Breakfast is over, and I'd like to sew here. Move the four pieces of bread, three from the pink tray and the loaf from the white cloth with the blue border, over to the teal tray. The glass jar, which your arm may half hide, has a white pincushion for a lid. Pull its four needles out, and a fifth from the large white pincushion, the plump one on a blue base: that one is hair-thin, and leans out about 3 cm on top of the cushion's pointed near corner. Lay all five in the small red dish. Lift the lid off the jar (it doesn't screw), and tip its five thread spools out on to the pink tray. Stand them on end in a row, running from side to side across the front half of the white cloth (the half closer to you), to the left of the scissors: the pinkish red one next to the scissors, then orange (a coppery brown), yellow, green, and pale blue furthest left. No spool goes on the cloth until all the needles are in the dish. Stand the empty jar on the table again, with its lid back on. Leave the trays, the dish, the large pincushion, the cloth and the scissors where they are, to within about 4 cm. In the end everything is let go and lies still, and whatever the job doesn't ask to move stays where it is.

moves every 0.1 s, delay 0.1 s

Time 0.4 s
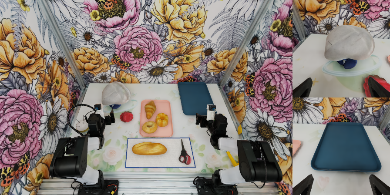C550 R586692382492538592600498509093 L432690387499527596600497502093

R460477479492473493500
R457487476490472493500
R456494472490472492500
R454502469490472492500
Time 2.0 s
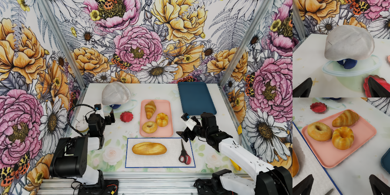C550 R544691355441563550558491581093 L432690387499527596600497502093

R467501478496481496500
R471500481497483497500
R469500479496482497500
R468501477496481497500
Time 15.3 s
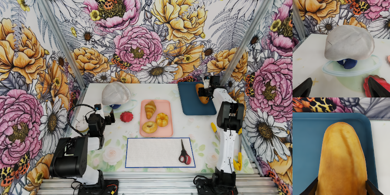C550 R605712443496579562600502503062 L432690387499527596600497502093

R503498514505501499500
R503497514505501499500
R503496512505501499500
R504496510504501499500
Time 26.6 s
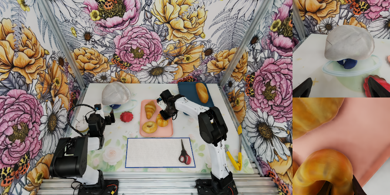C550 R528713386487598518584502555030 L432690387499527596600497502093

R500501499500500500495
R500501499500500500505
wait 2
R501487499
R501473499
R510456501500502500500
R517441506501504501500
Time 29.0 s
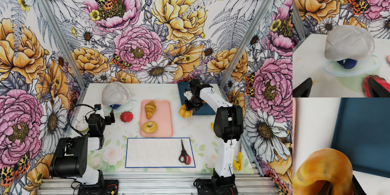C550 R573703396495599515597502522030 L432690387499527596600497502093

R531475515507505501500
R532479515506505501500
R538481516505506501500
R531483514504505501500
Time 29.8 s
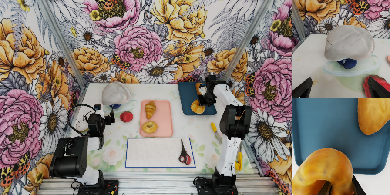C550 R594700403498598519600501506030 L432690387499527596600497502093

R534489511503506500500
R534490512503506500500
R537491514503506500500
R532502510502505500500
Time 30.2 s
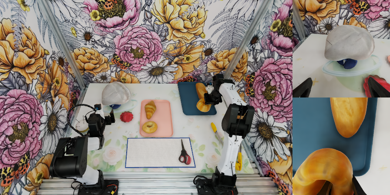C550 R605700406500598520600501497029 L432690387499527596600497502093

R523510506502503500500
R511512504
R505513505503499500500
R502511507504499500500
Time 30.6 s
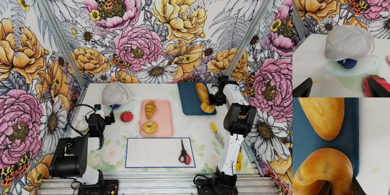C550 R611706405500598518600501493029 L432690387499527596600497502093

R502509507504499500500
R502505508505499500500
R502503508505499500500
R502502507505499500500
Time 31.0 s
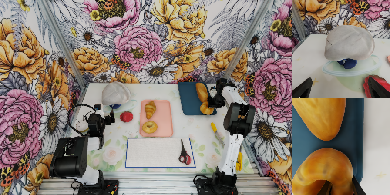C550 R611710405500598518600501493029 L432690387499527596600497502093

R502501507504499500500
R502501506504499500500
R502499505504499500500
R502498504503499500500
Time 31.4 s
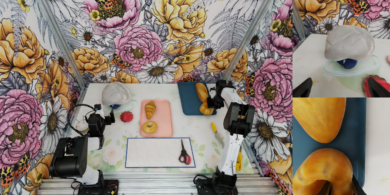C550 R611713405500598519600501493029 L432690387499527596600497502093

R502496504503499500500
R501494504
R501494504
R502494504
R501494503
R501494503
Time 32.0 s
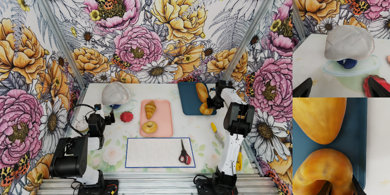C550 R611713406500598520600501494029 L432690387499527596600497502093

R501495503
R501495502
R501495502
R501495501
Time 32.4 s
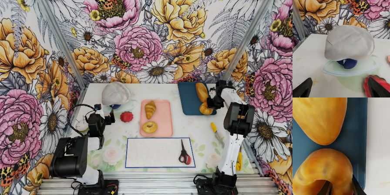C550 R611713406500598520600501494029 L432690387499527596600497502093

R501495501
R501495501
R501495501
R501496501
R501496500
R501496500
R500497500
R500497500
R499498500
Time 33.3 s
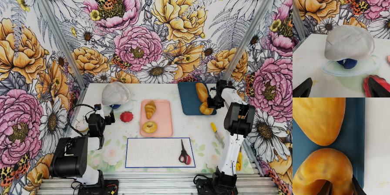C550 R611713406500598522600501494029 L432690387499527596600497502093

hold
hold
R500499500500500500516
R500500500499500500516
R499500500499500500510
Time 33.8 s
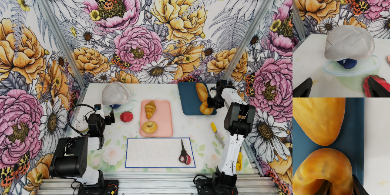C550 R611712407500598522600501494044 L432690387499527596600497502093

hold
hold
hold
R503493500500500500515
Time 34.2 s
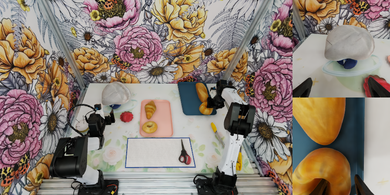C550 R611712406500598521600501494044 L432690387499527596600497502093

R506487500500500500515
R505476499500500500509
R505467498
R496456493
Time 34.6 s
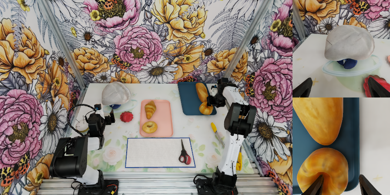C550 R612705408500597523600501494059 L432690387499527596600497502093

R486449487499498500500
R472462484500498501533
R461476484502498501533
R451492487503498501518
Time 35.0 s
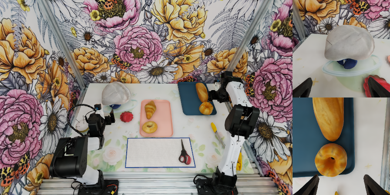C550 R608691405500597526600501496092 L432690387499527596600497502093

R450505491503500501500
R454509498505501501500
R458508502507502500500
R474504505507503500500
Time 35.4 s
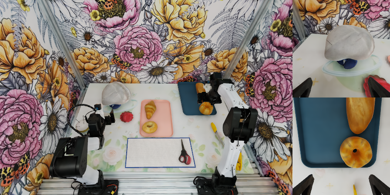C550 R590692401497596526600503500092 L432690387499527596600497502093

R473501505508503500500
R469501505509503500500
R462503502509503499500
R470503503507502500500
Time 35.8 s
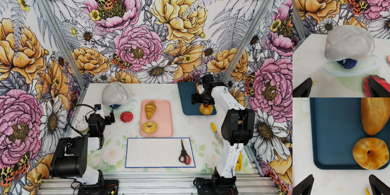C550 R580693400497595532600502501092 L432690387499527596600497502093

R469502504508502500500
R469503504508503500500
R464504501509504500500
R471502503507503500500
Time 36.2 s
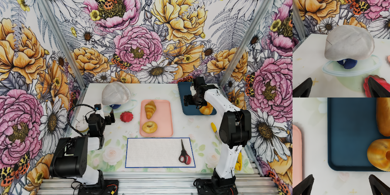C550 R569694400497593537600502502092 L432690387499527596600497502093

R469502503508502500500
R469501504509503500500
R465503502509503500500
R472502502507503500500
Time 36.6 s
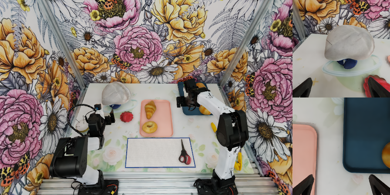C550 R557695400497591541600502504092 L432690387499527596600497502093

R470502503508503501500
R469503503508504500500
R464505502508504500500
R472505502507503500500
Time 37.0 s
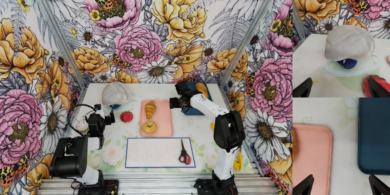C550 R546694399496588547600502505092 L432690387499527596600497502093

R470508502507503500500
R469511503507503500500
R464513502507504499500
R472516502505503499500
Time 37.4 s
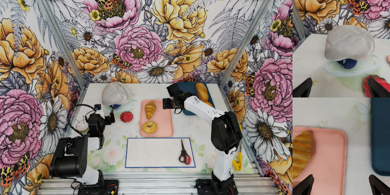C550 R534692398494584553600503506092 L432690387499527596600497502093

R469518503504503499500
R468515506506503499500
R462513507507504499500
R470511507507504500500
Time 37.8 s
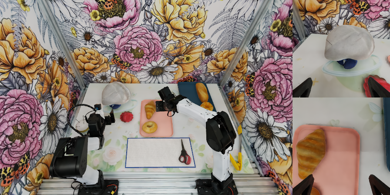C550 R524695397494583555600502508092 L432690387499527596600497502093

R469510506506503500500
R473510507506504500500
R473510508506504500500
R477512507506504499500
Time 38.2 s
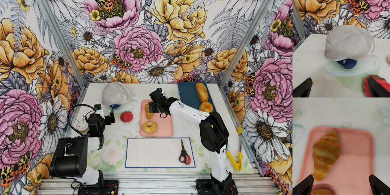C550 R514694397493580559600503508092 L432690387499527596600497502093

R480513505505503499500
R483512506504503499500
R487511507504503499500
R489511507504503499500
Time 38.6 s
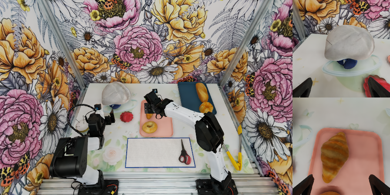C550 R508695396493579561600502509092 L432690387499527596600497502093

R489512505503503499500
R488513505503503499500
R488512506503503499500
R490513505503503499500
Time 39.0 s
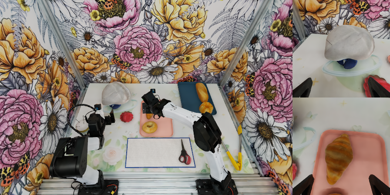C550 R505695396493577563600502509092 L432690387499527596600497502093

R494513505502503499500
R497514505502503499500
R498513505502503499500
R498513505502503499500
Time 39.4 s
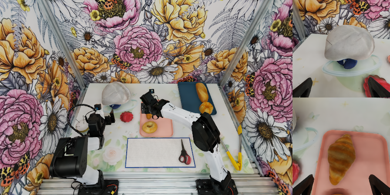C550 R504695396493577563600502509092 L432690387499527596600497502093

R498513505502503499500
R497513505502502499500
R498512504
R499509503
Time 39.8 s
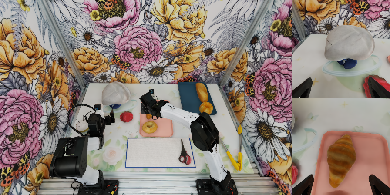C550 R503697397494576564600501508092 L432690387499527596600497502093

R500503501
hold
R501502499
R501502498
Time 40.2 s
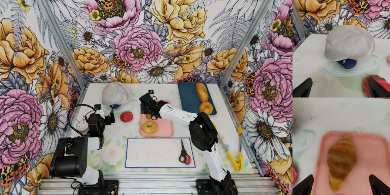C550 R503697398494575566600502507092 L432690387499527596600497502093

R501503498
R501503498
R501502498
R501502499
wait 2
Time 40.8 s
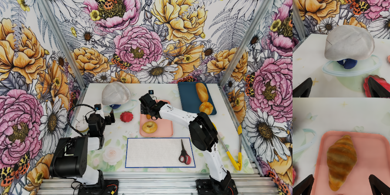C550 R503698398495576565600501507092 L432690387499527596600497502093

hold
R502508510500501500500
R502516521500503500500
R501524528
R499523530502503501500
R500511526503502502500
R498504521504501503500
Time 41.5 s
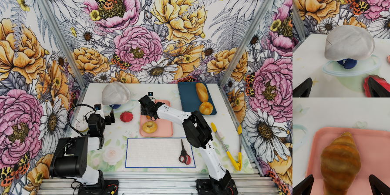C550 R504710403499578563600498504092 L432690387499527596600497502093

R495499518505500503500
R495501517504500503500
R497501515503500502500
R499501514503500502500
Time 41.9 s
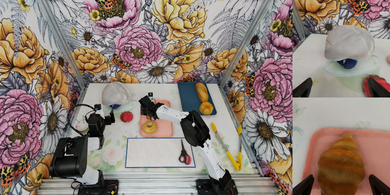C550 R503713405498577564600500504092 L432690387499527596600497502093

R499499513503500502500
R499499513503499502500
R499503512
R500506512
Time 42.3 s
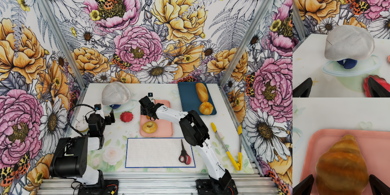C550 R502713406497576565600501504092 L432690387499527596600497502093

R500506510
R500502509
R500498508
R500497508501500501495
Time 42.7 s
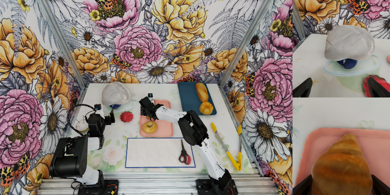C550 R503716407497576565600500504092 L432690387499527596600497502093

R500497508501500501495
R500497507501500501490
R500497506501499501490
R499496505501499501490
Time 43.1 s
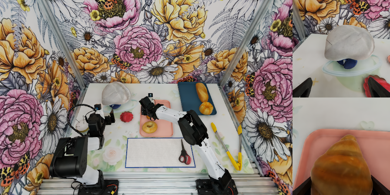C550 R503716408498575566600500503080 L432690387499527596600497502093

R498497503501499501490
R497497502501499501490
R497498501500500501490
R497498500500500501495
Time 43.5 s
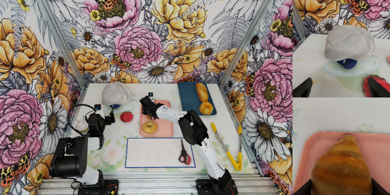C550 R503715409497575566600500504077 L432690387499527596600497502093

R498499500500500501495
R500501498500500500495
R501501498500500500505
R501501498
R501501498
R501502498
